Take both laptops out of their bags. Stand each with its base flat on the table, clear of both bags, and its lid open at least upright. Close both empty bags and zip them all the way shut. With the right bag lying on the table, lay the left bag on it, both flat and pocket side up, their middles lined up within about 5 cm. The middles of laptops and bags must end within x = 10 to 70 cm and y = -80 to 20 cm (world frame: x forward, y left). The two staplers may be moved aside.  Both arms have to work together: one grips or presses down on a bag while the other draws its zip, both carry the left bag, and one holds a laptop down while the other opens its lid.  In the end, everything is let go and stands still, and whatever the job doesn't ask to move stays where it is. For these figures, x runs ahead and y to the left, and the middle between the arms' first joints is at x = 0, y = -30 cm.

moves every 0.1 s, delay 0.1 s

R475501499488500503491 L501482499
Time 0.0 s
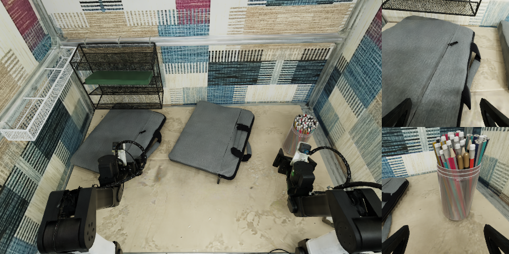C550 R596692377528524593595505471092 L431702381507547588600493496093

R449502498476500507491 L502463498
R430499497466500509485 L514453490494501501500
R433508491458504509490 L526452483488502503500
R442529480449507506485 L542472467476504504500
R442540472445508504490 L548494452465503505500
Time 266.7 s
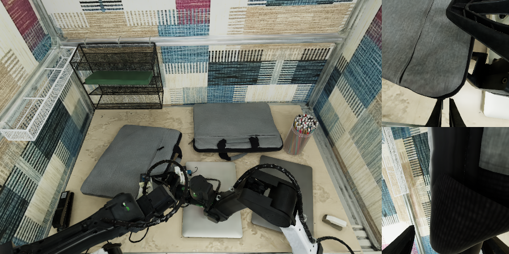C550 R458692344405507530500597476078 L461693324496588547600500508010

R500515499497500495460 L500501498
R501512498498500496460 L499501499
R501509499498500497460 L499502499
R500500499500500500460 L499503497
R500500500499500500465 L500502497
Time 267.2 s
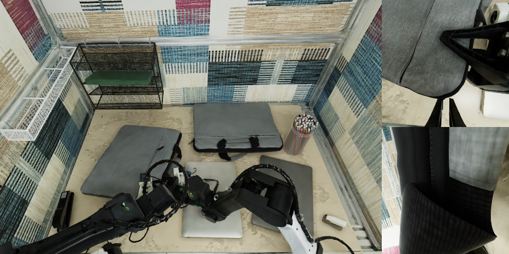C550 R458696344405512530505597476036 L461692324496588548600500508010

R501500500498500501466 L499502498
R501499500498500501466 L499502498
L499502498
L500502498
L499502498
L500502498
L500502498
L500502498
L499502498
L499502498
L500502498
L500502498
L500502498
L499502498
L500502498
L500501498
hold
L496501499499503500491
L493501499500506500491
L490501499500510500491
L487502499500513500491
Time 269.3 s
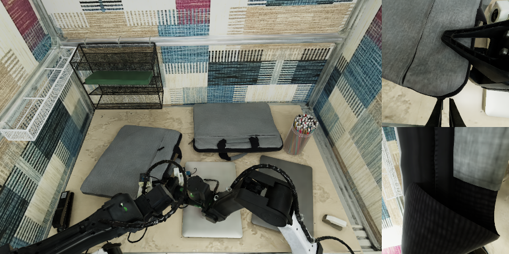C550 R459696344406512531504597475035 L460692324498588547600500505010

L487502500499515500491
L489502500500518501491
L492502500500518501491
L494502501500516501491
L493502501500514502491
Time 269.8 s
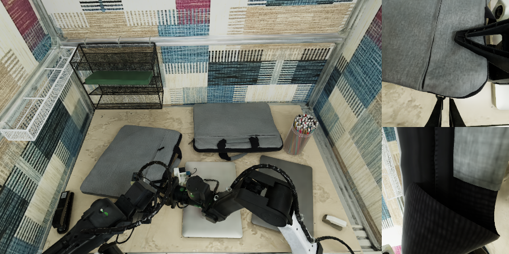C550 R458695344406511531503597475035 L454692325505588548600498494010

L493503501500513502491
L492503501500513502491
L492503501500513502491
L495502500501511502491
L497502500501508503491
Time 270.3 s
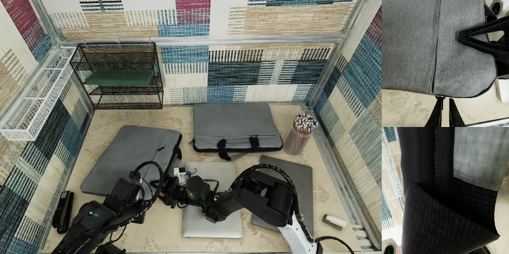C550 R458695344406511531503597474035 L451692325512588546598496481010

R499502499 L496502500501504503491
L496502500501503503491
L496502500501503503491
L496502500501502503491
L496502500501502503491
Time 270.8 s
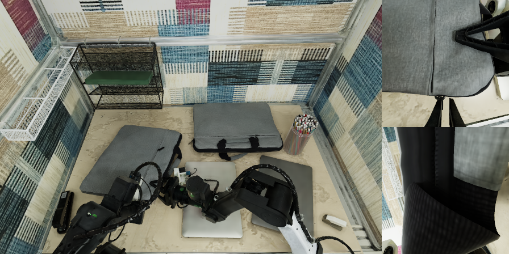C550 R458695344406511531503597474035 L451692325513588546598496480010

L496502500501501503491
L496502500501501503491
L496502500500501503491
L496501500500500503491
L496501500
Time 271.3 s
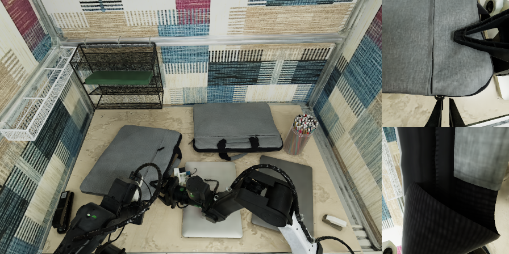C550 R458695344406512531503597474035 L451692325514587547597496478010

L496501500
L496501500
L496501500
L496501500
L497501500
L497501500
L497501500
L498501500
